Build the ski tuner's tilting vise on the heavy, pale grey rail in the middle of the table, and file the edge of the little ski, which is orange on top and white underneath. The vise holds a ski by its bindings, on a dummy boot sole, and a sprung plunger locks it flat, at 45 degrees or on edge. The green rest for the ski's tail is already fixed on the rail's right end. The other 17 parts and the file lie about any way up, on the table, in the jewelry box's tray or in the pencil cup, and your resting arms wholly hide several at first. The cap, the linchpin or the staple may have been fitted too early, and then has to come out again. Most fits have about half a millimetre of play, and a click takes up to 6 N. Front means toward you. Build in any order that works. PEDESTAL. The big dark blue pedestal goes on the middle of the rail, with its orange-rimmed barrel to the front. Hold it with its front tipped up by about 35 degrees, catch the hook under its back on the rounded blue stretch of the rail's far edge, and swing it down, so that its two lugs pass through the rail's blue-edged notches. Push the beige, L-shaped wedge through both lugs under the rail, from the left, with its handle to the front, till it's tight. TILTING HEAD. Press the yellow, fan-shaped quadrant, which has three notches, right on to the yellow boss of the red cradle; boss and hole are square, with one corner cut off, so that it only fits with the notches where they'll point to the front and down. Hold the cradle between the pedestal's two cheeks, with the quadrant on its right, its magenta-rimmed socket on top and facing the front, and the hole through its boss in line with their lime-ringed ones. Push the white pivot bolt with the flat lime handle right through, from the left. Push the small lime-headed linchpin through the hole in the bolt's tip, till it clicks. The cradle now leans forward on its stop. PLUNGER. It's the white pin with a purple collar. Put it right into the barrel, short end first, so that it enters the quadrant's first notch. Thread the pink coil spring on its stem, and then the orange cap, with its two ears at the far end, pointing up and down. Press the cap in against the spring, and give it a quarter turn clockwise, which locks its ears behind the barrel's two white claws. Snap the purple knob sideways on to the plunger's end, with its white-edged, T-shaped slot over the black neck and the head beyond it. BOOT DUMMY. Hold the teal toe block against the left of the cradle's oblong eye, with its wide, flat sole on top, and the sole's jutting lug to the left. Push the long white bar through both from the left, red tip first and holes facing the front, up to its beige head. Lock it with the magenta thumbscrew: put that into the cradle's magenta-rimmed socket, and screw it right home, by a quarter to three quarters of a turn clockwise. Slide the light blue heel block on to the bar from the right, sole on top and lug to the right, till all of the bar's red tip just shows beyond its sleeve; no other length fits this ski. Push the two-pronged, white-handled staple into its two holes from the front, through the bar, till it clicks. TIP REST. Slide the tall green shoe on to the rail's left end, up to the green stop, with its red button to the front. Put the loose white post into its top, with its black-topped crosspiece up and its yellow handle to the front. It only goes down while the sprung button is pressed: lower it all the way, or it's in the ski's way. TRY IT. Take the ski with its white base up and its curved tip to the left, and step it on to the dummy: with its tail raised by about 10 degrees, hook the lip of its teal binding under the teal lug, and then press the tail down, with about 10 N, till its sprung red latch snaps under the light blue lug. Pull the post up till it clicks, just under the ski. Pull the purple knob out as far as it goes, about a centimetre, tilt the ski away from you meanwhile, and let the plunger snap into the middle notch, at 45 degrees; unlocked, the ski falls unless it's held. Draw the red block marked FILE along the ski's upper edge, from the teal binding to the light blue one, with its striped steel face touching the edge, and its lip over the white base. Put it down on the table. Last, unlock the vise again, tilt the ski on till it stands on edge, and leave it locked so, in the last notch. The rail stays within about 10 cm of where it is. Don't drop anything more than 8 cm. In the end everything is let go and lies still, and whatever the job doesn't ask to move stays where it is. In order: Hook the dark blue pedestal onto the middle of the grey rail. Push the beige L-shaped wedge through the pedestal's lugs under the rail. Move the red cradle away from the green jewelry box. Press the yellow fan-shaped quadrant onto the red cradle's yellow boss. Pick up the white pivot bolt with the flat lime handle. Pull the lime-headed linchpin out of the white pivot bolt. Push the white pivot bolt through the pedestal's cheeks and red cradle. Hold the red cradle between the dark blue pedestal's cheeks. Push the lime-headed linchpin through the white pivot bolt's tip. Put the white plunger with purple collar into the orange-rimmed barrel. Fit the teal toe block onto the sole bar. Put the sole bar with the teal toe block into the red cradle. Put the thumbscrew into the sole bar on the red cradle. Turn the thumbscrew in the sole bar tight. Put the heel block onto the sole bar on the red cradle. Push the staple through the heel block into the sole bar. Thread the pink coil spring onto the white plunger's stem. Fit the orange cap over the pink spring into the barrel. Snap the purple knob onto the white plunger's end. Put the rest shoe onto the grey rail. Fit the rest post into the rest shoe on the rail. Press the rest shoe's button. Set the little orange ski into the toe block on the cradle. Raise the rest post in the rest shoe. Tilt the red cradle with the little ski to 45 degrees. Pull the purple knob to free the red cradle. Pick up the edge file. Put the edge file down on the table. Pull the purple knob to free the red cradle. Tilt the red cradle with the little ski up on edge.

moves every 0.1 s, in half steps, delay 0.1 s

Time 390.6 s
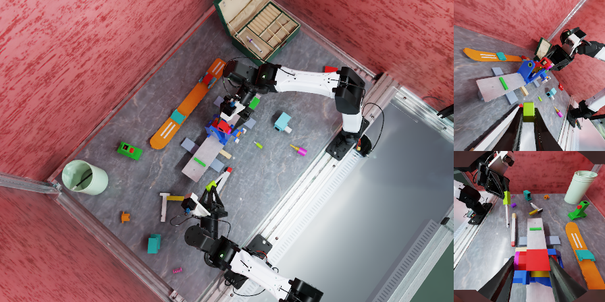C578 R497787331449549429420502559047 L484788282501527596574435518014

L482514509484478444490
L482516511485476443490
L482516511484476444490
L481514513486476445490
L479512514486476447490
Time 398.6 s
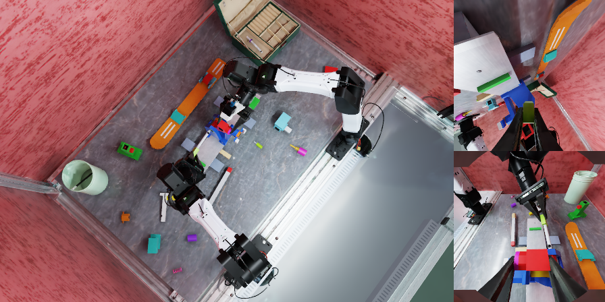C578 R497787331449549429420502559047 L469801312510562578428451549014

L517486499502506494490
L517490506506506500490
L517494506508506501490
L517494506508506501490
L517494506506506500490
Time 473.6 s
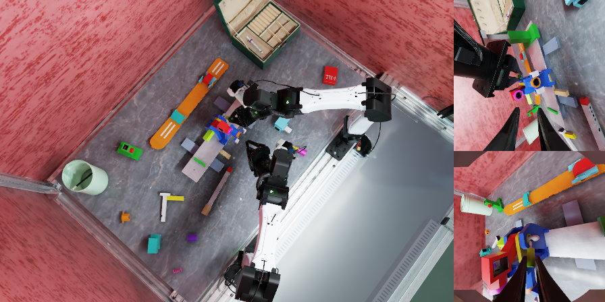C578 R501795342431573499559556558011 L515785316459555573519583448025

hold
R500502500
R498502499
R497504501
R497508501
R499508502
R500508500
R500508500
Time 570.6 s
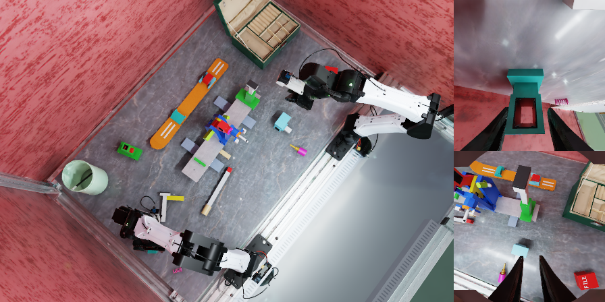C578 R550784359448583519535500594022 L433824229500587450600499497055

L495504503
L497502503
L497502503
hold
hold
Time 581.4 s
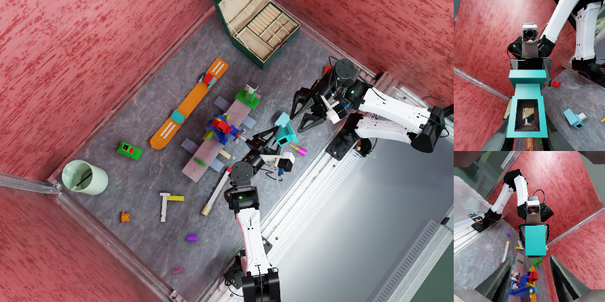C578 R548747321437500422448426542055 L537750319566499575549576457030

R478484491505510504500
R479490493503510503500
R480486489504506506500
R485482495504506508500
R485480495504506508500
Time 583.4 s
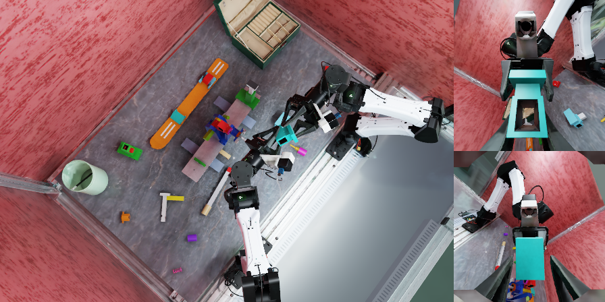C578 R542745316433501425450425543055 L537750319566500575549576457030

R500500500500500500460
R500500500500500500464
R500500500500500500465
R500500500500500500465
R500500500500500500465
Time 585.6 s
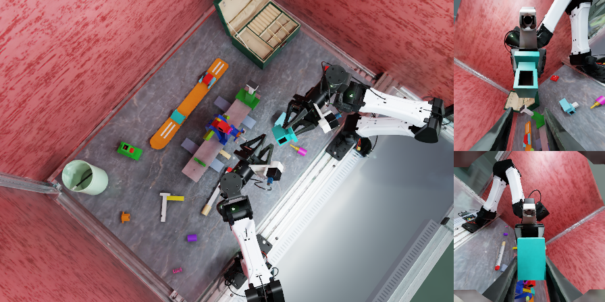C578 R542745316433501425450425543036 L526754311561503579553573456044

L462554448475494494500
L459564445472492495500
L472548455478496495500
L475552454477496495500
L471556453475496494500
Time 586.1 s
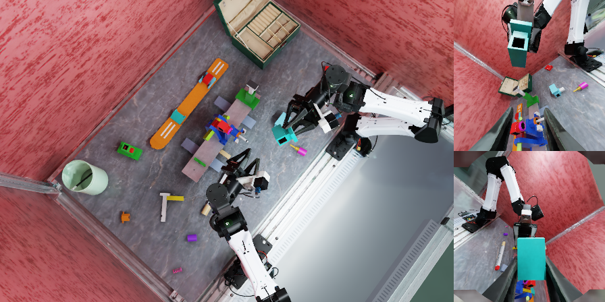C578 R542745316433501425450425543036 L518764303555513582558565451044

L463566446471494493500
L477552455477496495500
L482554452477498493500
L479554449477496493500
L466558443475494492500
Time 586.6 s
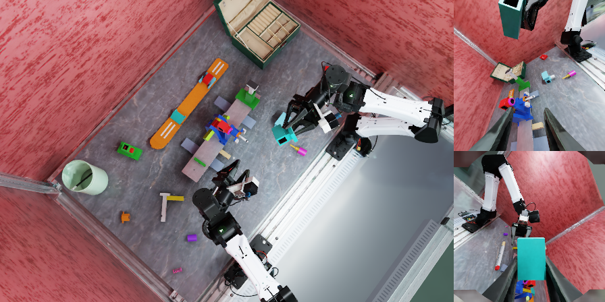C578 R542745316433501425450425543036 L509775295548525584565554446044

L479544453479498493500
L481544454480498491500
L480538451480498491500
L467544445478494491500
L481530456483498493500
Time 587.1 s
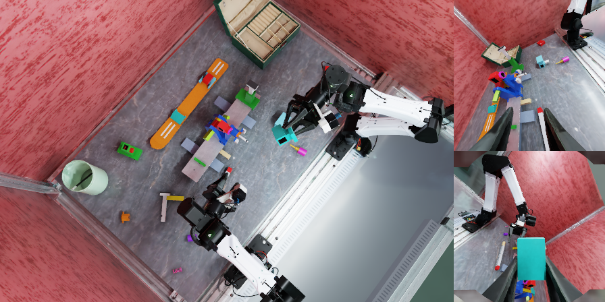C578 R542745316433501425450425543036 L500787286543538582571541444044

L483532455483498493500
L477536453481496494500
L462546448477490495500
L476536458480494496500
L478536457478496495500
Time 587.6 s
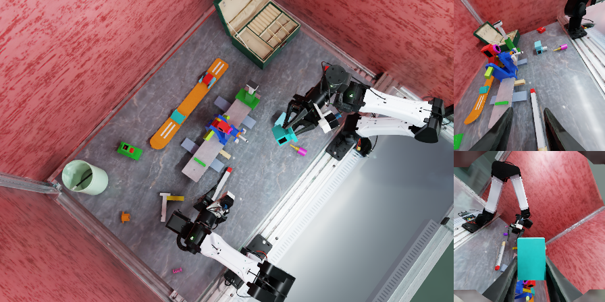C578 R542745316433501425450425543036 L493796278539547579577530444044

L473538453477494495500
L460548447473490491500
L474536456479494493500
L476536457477494493500
L470538455477494493500
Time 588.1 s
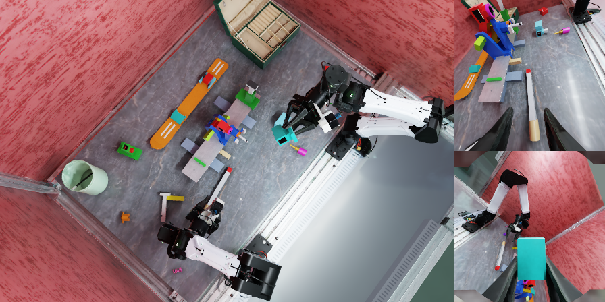C578 R542745316433501425450425543036 L486806270536557574580521444044

L463544450473490491500
L474536458478492491500
L478530464480494491500
L481524469483494493500
L480522470483494493500
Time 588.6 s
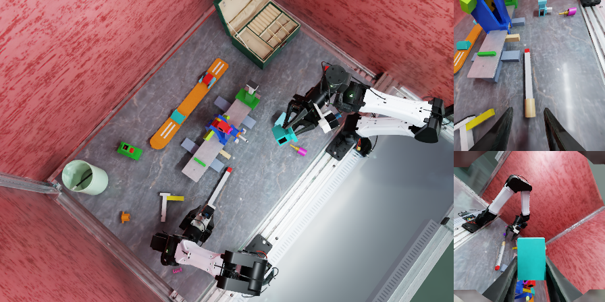C578 R542745316433501425450425543036 L479815262534566567584510447044

L483518474487494494500
L484514478489496496500
L487510481491496495500
L490508484493496496500
L490506486493496496500
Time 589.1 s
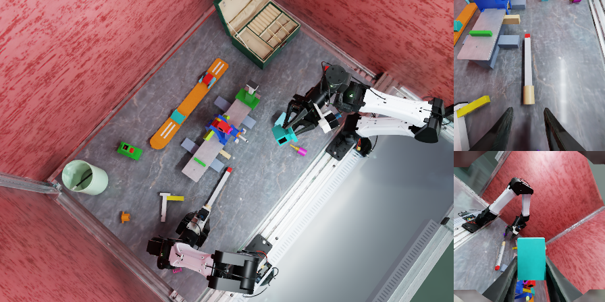C578 R542745316433501425450425543036 L476819258533570563586505449044

L492506487496496494500
L491506489496496494500
L493502489496496494500
L496498494497496495500
L497494497
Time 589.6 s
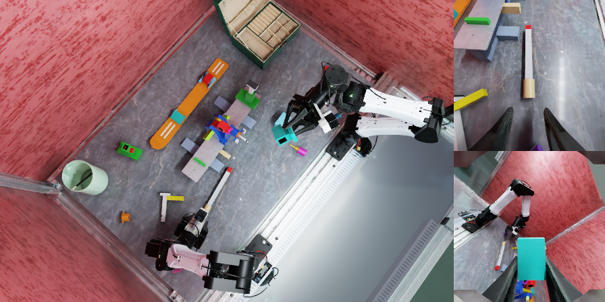C578 R542745316433501425450425543036 L475821256533572561586503449044

L501494498500496494500
L501492498500496494500
L501492498500496494500
L503492499500498494500
L507494498500498494500
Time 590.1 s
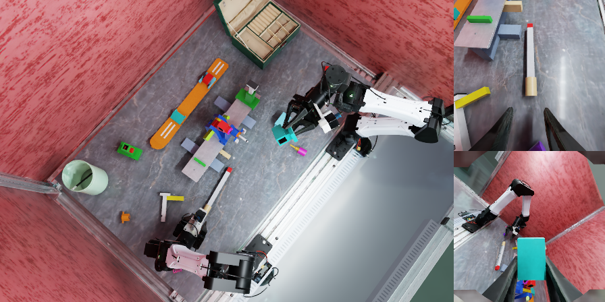C578 R542745316433501425450425543036 L473821256532573561587504450044

L509496499500498494500
L508496501
L506498500
L504498501
hold
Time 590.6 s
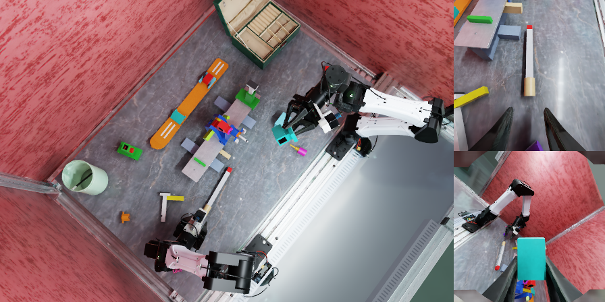C578 R542745316433501425450425543036 L474820256534572561587501451044

hold
hold
L508514515
L515526524503502499500
L519534531
L512530529
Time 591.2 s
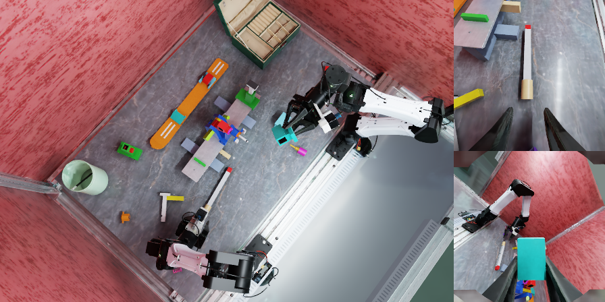C578 R542745316433501425450425543036 L477823258536572560587499450044

L502528526
L497524522
L497522522
L496518518
L499516516
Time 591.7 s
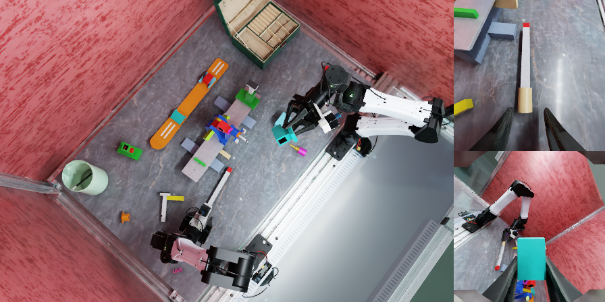C578 R542745316433501425450425543036 L479826261535572560587499450044

L499518516
L503518518
L503520518
L500514515
L498510512
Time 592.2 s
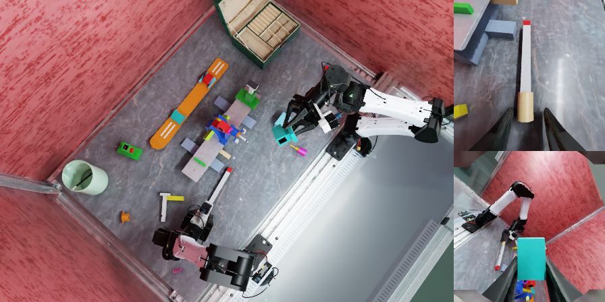C578 R542745316433501425450425543036 L480829262535572560587499451044

L497506510
L498506508
L499506508
L499506508
L500504506
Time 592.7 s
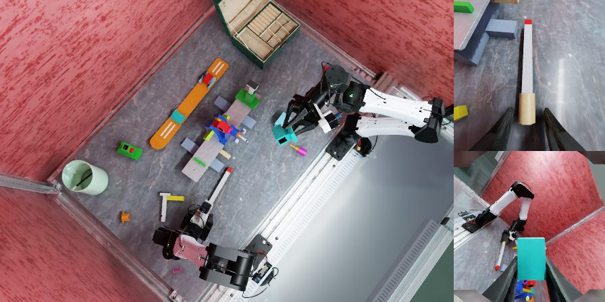C578 R542745316433501425450425543036 L479829263534572561587500451044

L499502504
hold
hold
hold
hold
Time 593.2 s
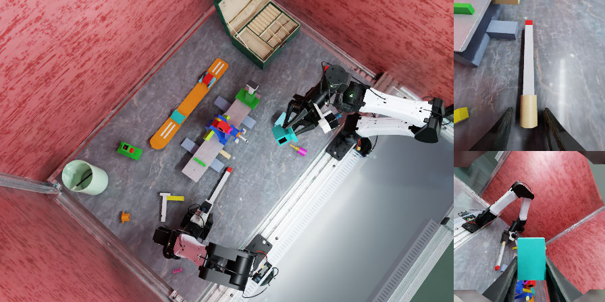C578 R542745316433501425450425543036 L479829264534571561587501451044

hold
L503500499501500498460
L501500498501500498460
L501500498500500500477
L501500498500500500478
L501500498498500499478
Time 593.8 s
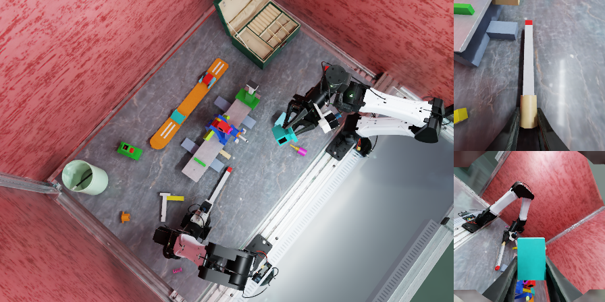C578 R542745316433501425450425543036 L479829264534571562587501451023

L501500498500500500478
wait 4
R508522520491508495490 L500474500
R515544538482516490490 L500450500
R516548541481518488490 L497442501
R514550547476520484490 L479422506503500509490
R514550547473520485490 L468414509505500512490
R512546540477518486490 L470426507503500509490
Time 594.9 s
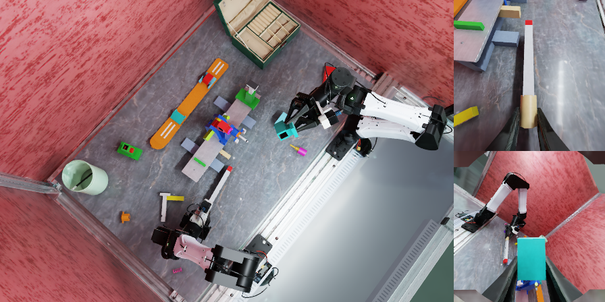C578 R545754324425498434451435557036 L478821264534571562587502450023

R510544535479516487490 L468422509505500510490
R507536532480516489490 L468420509507498511490
R505548537476520488490 L460408512510498516490
R501554536475520486490 L453400514512498521490
R495552536475522486490 L452400518514498521490
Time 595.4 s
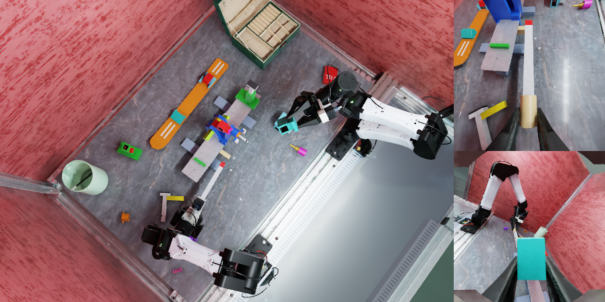C578 R547764329419497441451448570036 L470808266528572564586510450023

R492546537476524488490 L452402518516498522490
R483556539473528485490 L454406525517500525490
R474568540468532483490 L456408532521500528490
R462576540464536480490 L460422527519500525490
R454576538464538480490 L464436520518500523490
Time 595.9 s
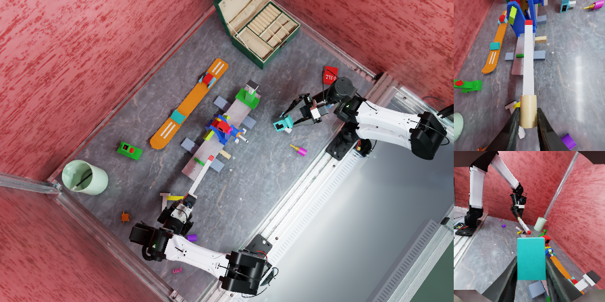C578 R545777334412498453456468584036 L461795270519571568584524452023

R449562534468538483490 L478450522515500518490
R452548533474538489490 L489458528512500514490
R457536530479536493490 L495462530512500514490
R465526529484532497490 L492462525510500514490
R473512525489528503490 L490464518511498512490
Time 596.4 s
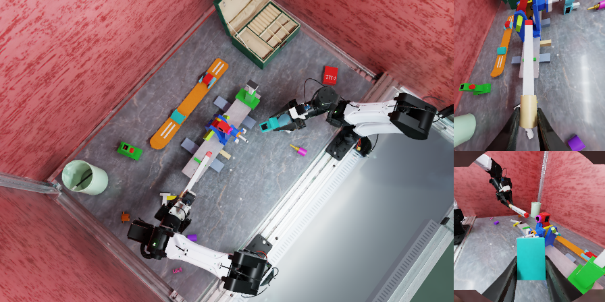C578 R536791336406506468467491594036 L461792273517569570582529451023

R478508522491522503490 L489470513510498509490
R484508518492518504490 L488470511509498511490
R487506515495516503490 L490470511509498511490
R490504511495514503490 L490470511509498511490
R491504510495512503490 L493472510510500509490
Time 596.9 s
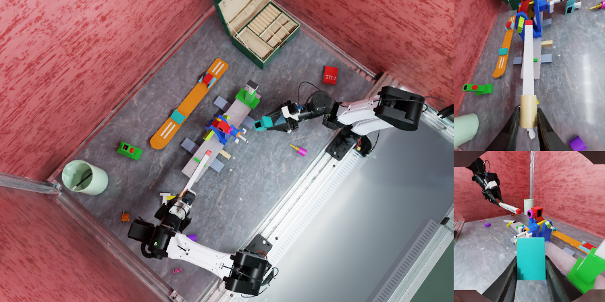C578 R532794338403507475475497597036 L460791273515569571582531452023

R491508510495512503490 L493480508506500506490
R493506510496512501490 L492488506
R497498510499510504490 L495494503
R499492508500508506490
R500492506500506506490
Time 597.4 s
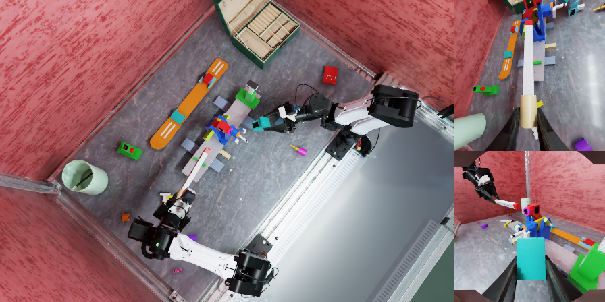C578 R530796338403508479479500598036 L459789274514567573582534453023

R503496505501504504490
R503498505
R503500505
R503502503
R501502503
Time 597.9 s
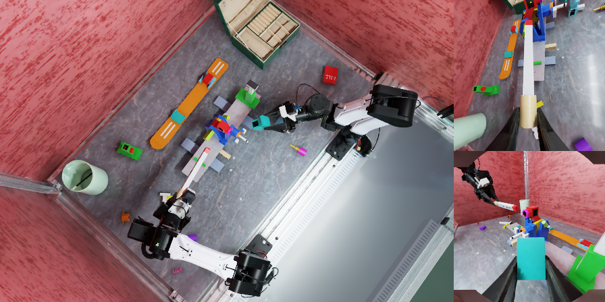C578 R530796339402506481480499598036 L459789274514567573582534453023

hold
hold
hold
R482470511513502511490
R464438520525502521490
R445404522539502529490
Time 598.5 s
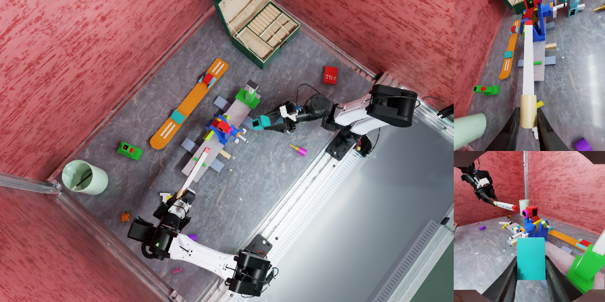C578 R529794339402504481481496598036 L459789274514567573582534453023

R436386521546502534490
R424388520548504526490
R416394519549506518490
R409420515543506503490
R409452508537506489490
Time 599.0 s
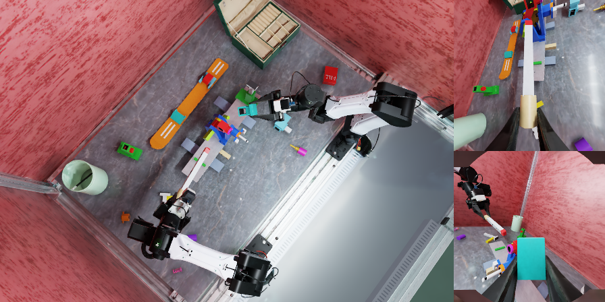C578 R514768344403487482488465593036 L459789274514567573582534453023

R420488501530504478490
R418512493528502467490
R416518488527500461490
R427520485525498462490
R433524478526496458490
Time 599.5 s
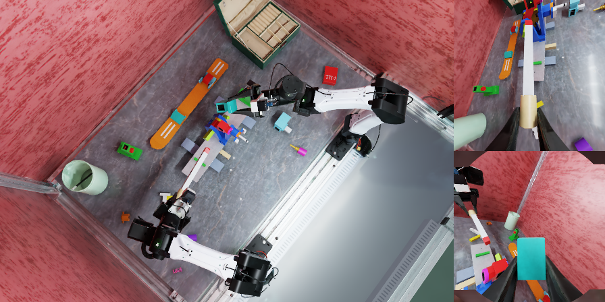C578 R497762342402501480482451585036 L459789274514567573582534453023

R438532471530494453490
R441532460533490450490
R452530455536488448490
R473534453536486447490
R488538454537484445490
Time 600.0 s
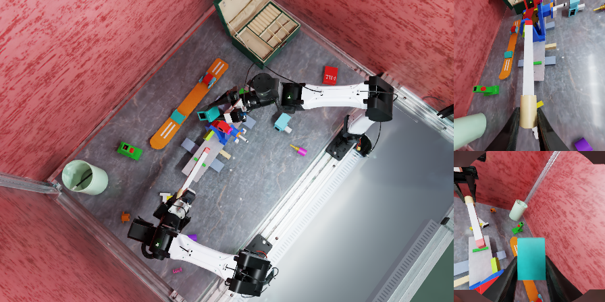C578 R484762335406527478466442574036 L459789274514567573582534453023

R505540451539480445490
R516542451539478445490
R533552450535476444490
R544562449529474442490
R553580454520478444490
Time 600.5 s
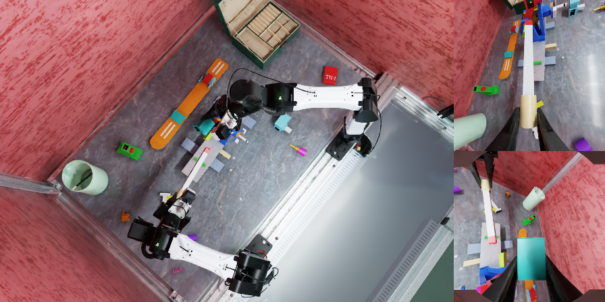C578 R483765326420555477442440556036 L459789274514567573582534453023

R555590459511480445490
R547574473505486458490
R538562479502490463490
R530546478497490470490
R524530478497492478490
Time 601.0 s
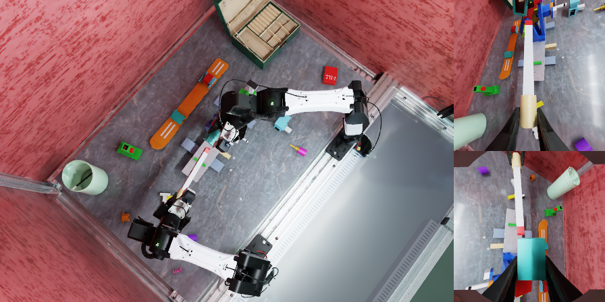C578 R488778322438574475426455550036 L459789274514567573582534453023

R524528476497490478490
R525526474494490479490
R521520475495490482490
R514510482494492486490
R506500487495492490490
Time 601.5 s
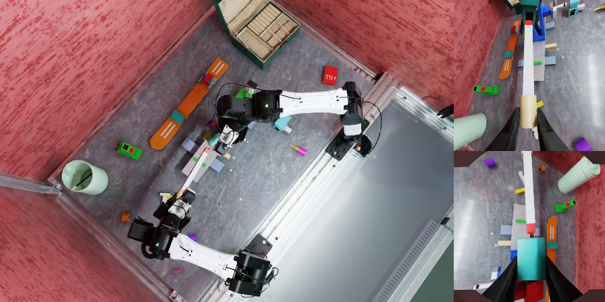C578 R490784321445580475422462549036 L459789274514567573582534453023

R501492490494492492490
R500492494494492492490
R501496496494494492490
R506498496494492492490
R509500497494494492490
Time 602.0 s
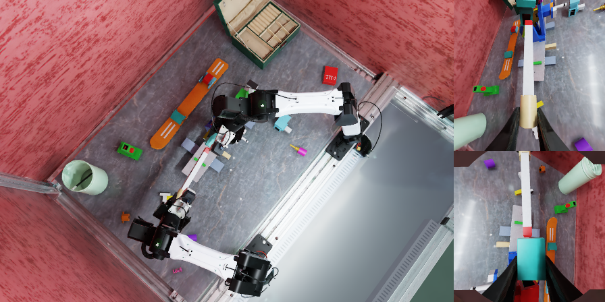C578 R487783321446580474421462548036 L459789274514567573582534453023

R510498495494494492490
R513498494494494494490
R511498493494494494490
R513500494494494494490
R513500494494494494490
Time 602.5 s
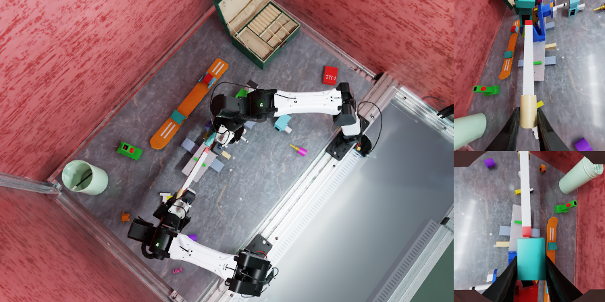C578 R487783321447581474420463548036 L459789274514567573582534453023

R510500495496494494490
R506498494497496497490
R504500495
R503502497
hold
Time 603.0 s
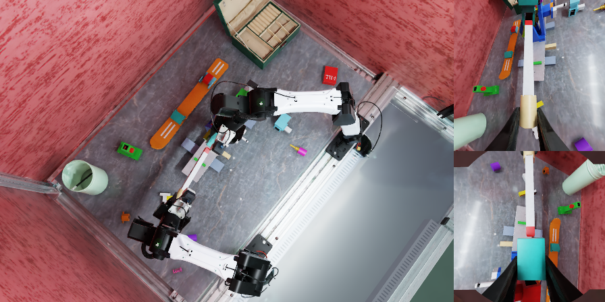C578 R489782320449581471419466547036 L459789274514567573582534453023

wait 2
R499502496
R497504491
R497504491
R494506492
R492508491
R492508491
R492506491
R494502492
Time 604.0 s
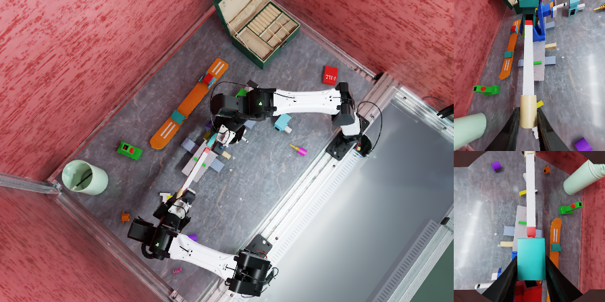C578 R489783320450581471418467547036 L459789274513567573582534453023

R494500492
R496500494
R496502499
R497502503
R499504504
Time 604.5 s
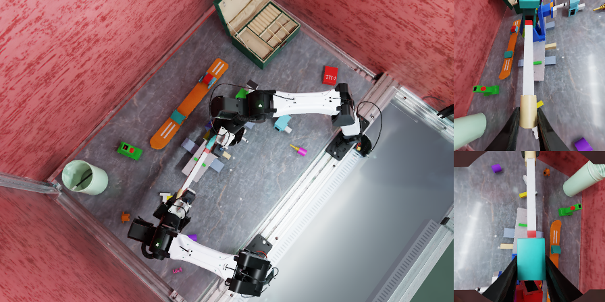C578 R488783319449581470419466547036 L459789274513567573582534453023

R501504504
R501504503
hold
hold
hold
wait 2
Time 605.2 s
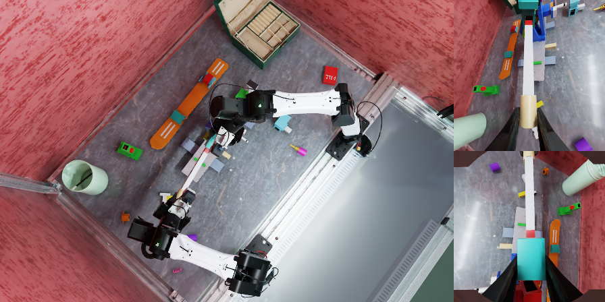C578 R488783319449581471419466548036 L459789274513567573582534453023

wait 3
R499498497
R497500495
R496498492
R494498492
R493496489
R494494487
R492488487
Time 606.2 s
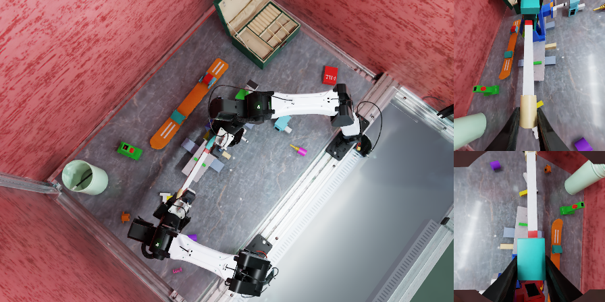C578 R488785318450582471418467548036 L459789274513567573582534453023

R492484487
R489482488
R489482488
R490482486
R489480482498498506490
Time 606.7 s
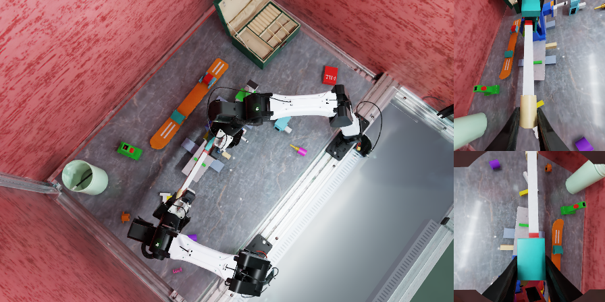C578 R487786318451582472419467548036 L459789274513568573581535453023

R490480480498496506490
R488478479496496507490
R488478479496496507490
R490478480496496507490
R490476480496496507490
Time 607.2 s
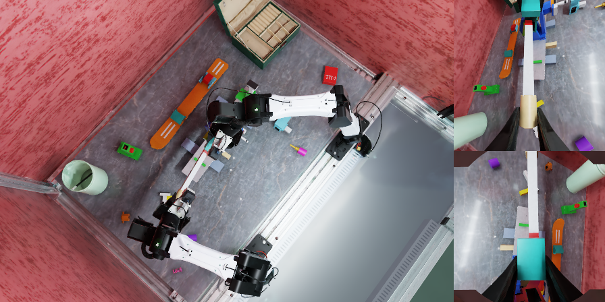C578 R487786317451583473418468548036 L459789274513568572581535453023

R490476480496496507490
R490476480496496507490
R490478480496496507490 L504498501
R492478480495496509490 L504498501
R492480480495496509490 L506500502
R493482483496496507490 L506500502
